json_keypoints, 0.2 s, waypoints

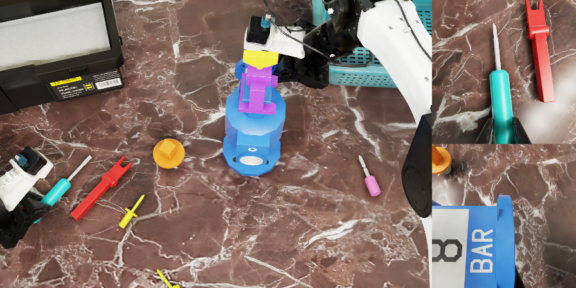R 470 -96 98, 4 56 -83, 99 -10 -2, 9. L 271 301 25, 39 -42 -82, -69 -72 5, 20. Camera 7 -2 857, 41 1 -91, 0 -100 -1
{"right": {"points": [464.7, -162.7, 197.7, 455.3, -94.6, 98.4, 484.0, -97.5, 97.9]}, "left": {"points": [224.1, 351.5, 123.6, 256.6, 286.3, 26.1, 284.5, 315.6, 24.2]}}

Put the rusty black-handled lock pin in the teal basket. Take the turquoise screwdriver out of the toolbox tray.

{"right": {"points": [464.7, -162.7, 197.8, 459.7, -95.1, 98.4, 479.6, -97.0, 98.0]}, "left": {"points": [218.7, 343.7, 121.2, 268.3, 297.1, 20.6, 293.2, 324.4, 27.2]}}
